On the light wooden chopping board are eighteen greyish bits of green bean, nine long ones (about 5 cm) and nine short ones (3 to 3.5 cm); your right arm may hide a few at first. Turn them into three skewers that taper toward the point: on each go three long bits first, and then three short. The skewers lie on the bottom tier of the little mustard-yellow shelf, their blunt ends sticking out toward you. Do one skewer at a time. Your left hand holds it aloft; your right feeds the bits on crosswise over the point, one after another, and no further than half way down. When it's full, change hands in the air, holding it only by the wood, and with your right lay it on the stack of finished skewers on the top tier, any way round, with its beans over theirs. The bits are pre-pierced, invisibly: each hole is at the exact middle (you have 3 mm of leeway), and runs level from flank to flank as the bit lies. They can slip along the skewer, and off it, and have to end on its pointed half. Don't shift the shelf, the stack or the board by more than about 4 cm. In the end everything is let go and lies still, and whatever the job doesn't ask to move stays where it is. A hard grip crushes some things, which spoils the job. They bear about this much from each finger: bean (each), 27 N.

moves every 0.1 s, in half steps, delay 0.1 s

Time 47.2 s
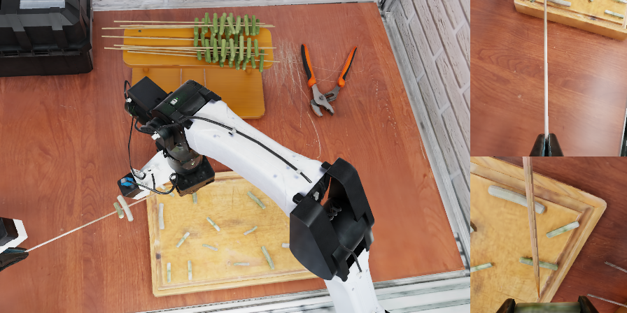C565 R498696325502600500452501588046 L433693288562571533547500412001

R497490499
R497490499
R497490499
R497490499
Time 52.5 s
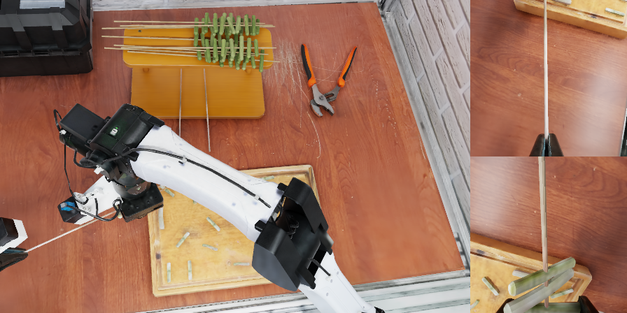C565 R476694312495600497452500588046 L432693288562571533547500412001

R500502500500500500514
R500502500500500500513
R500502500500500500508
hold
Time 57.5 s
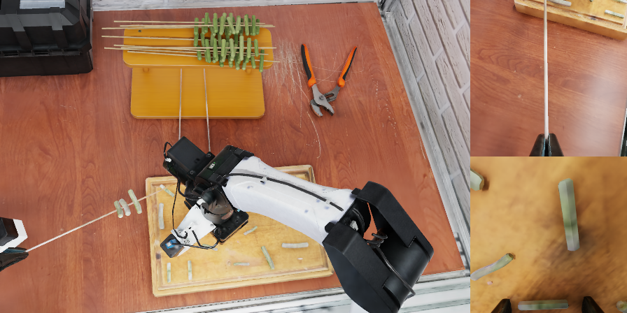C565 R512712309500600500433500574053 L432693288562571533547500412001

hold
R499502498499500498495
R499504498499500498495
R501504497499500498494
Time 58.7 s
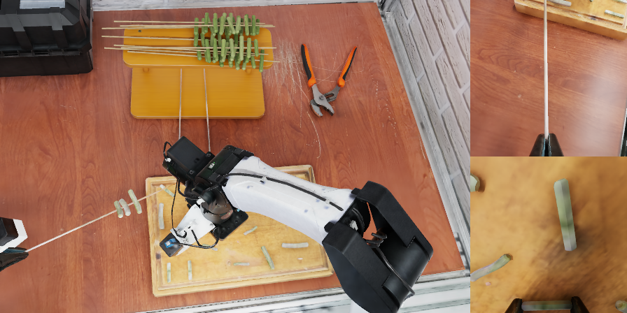C565 R512712309500600500434500575035 L432693288562571533547500412001

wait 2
R502482499499500498507
R502462499
R503430510499506498500
R502400524501512502500
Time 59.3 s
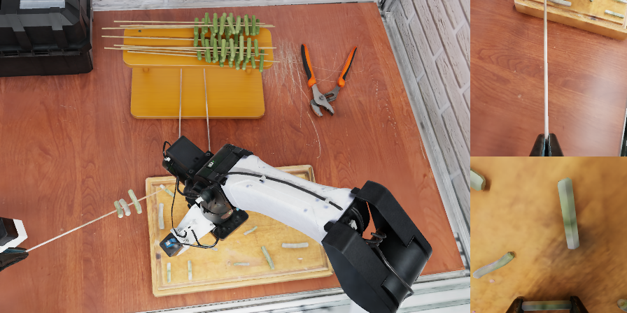C565 R512710309502600499434502575034 L432693288562571533547500412001

R486390558502526504500
R479394582501538502500
R460430581497534499500
R447468561495524496500
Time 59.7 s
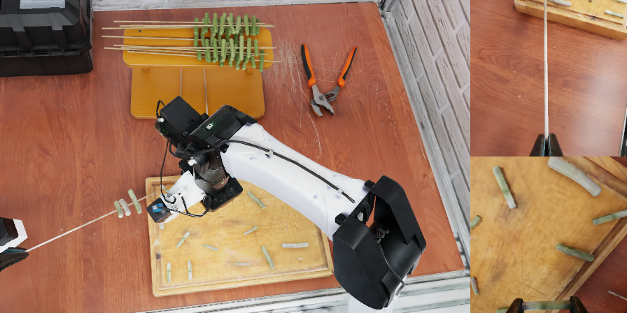C565 R505694323497600503446496584034 L432693288562571533547500412001

R455490518492514493500
R462488493494510494500
R474480478496506497500
R481474478
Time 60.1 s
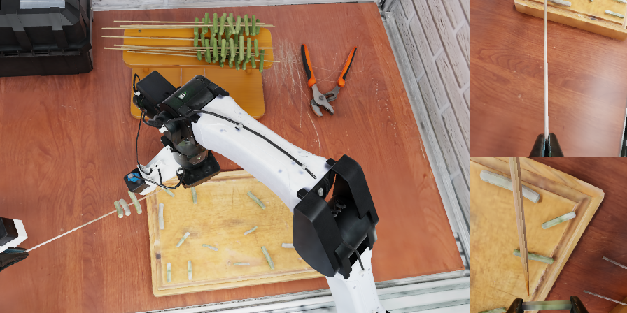C565 R498696326501600499451501587034 L432693288562571533547500412001

R491478487
R494480494
R494482497
R492482498
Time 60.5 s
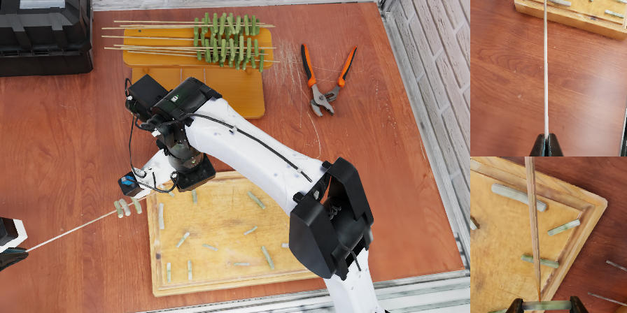C565 R498695325502600498452503588034 L432693288562571533547500412001

R492482498
R493482499
R495484498
R496488497
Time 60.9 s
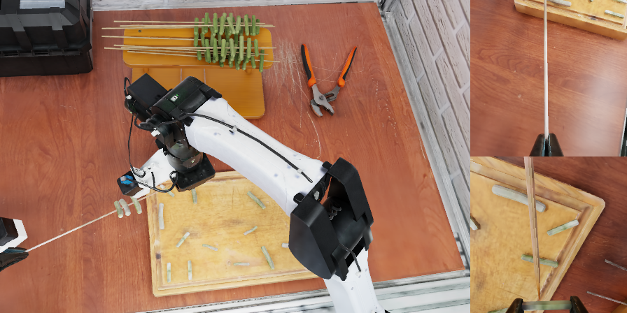C565 R498695325502600499452502588034 L432693288562571533547500412001

R499490498
R499490498
R498490501
R498490501
R498492501
R498492501
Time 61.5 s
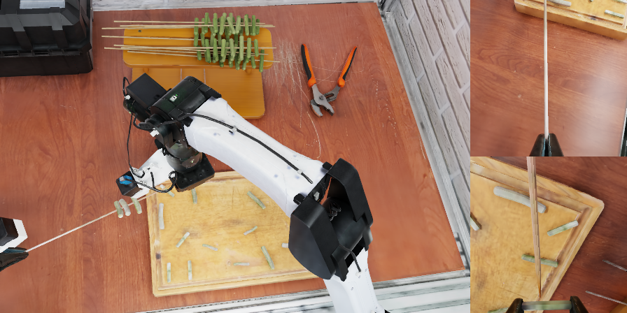C565 R498694325502600499452502588034 L432693288562571533547500412001

R498494501
R500494500
R498494501
R500494500
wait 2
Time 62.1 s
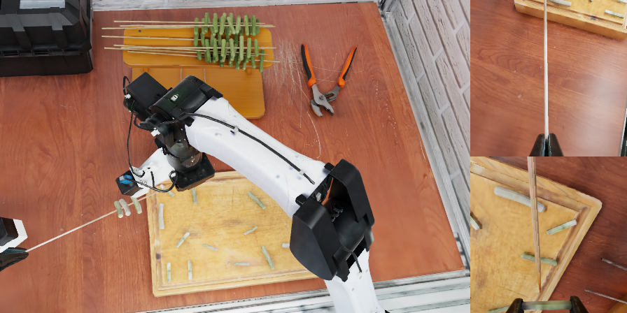C565 R497693325501600499452501588034 L432693288562571533547500412001

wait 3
R495502496
R493502490
R489502488
R488502486
R488502486
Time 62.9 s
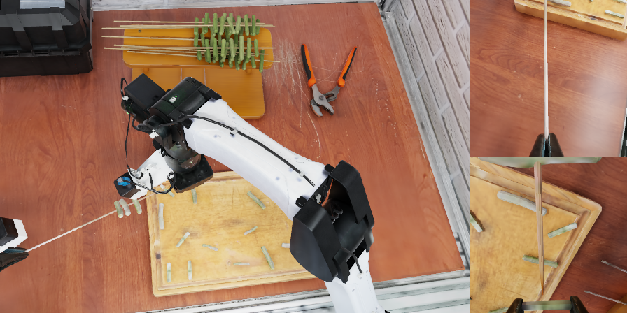C565 R496693323501600499451501587034 L432693288562571533547500412001

R488502486
R488502486
R488502486
R484502488
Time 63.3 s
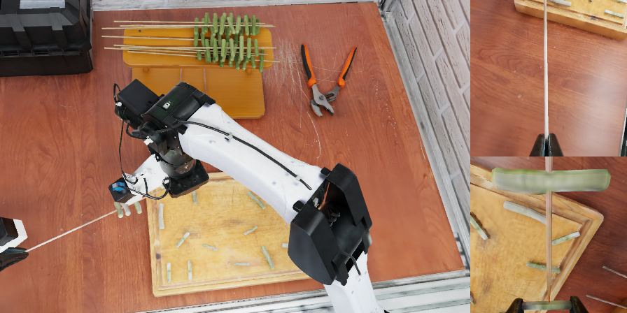C565 R495693322501600500451501587034 L432693288562571533547500412001

R478504485
R463504479499500503500
R447504474497500506500
R427508467494498510500
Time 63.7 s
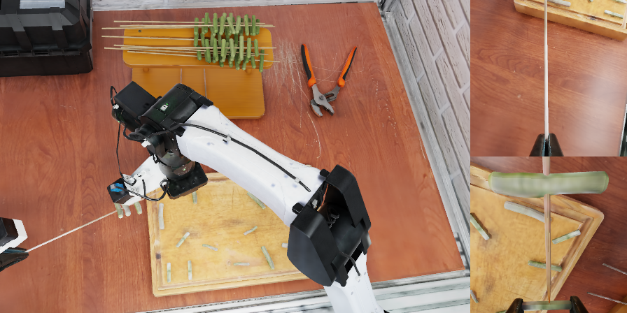C565 R494692321502600502453500588034 L433693288562571533547499412001

R410514456491498512500
R425526459489500506500
R447532470489504501500
R470532482492504498500
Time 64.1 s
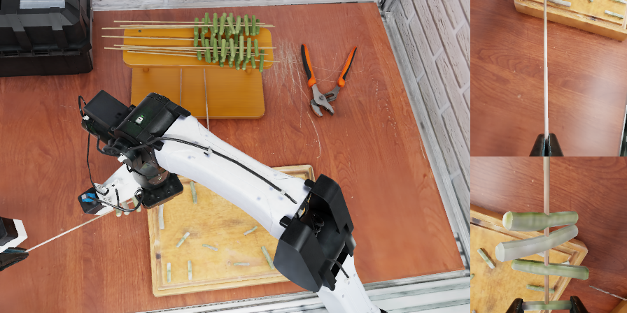C565 R481690315494600500450497587034 L433693288562571533548499412001

R485530490493506495500
R492530493494504494500
R495530496494502494500
R495530496494502494500
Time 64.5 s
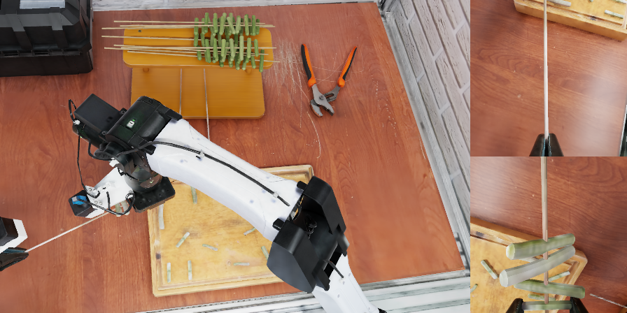C565 R480690314493600500451497587034 L433693288562571533548499412001

R496530497494502494500
R496530497494502494500
R498528496496502493500
R499520498
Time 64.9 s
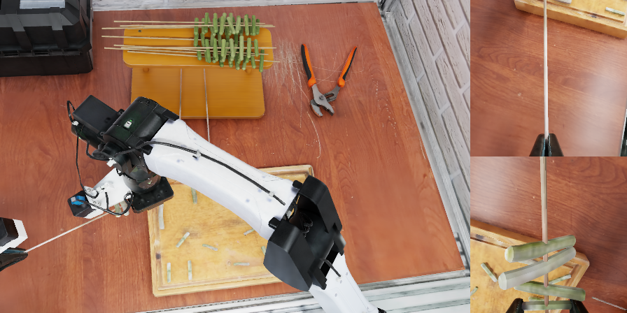C565 R479692314495600498452499588034 L432694288561572532547500412001

R502512499 L504494503
R503506501 L504494503
L504494503
L505494502
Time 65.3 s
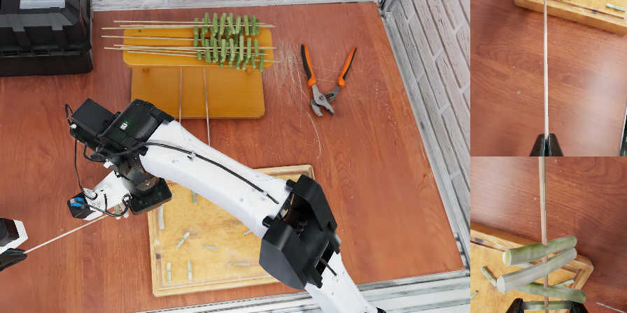C565 R479693314496600497453501588034 L432694288561572532547500412001

L506494503
L506494503
L505494502
L504494503
L504494503
L503496501
L503496501
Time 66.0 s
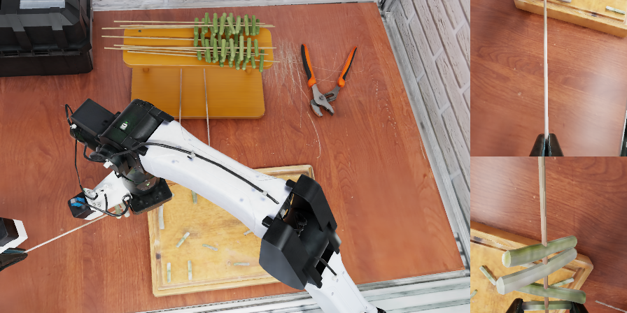C565 R480693314497600498453500588034 L432693288562572533547500412001

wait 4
R497502499
R497502499
R496502497
R497502499499498503518
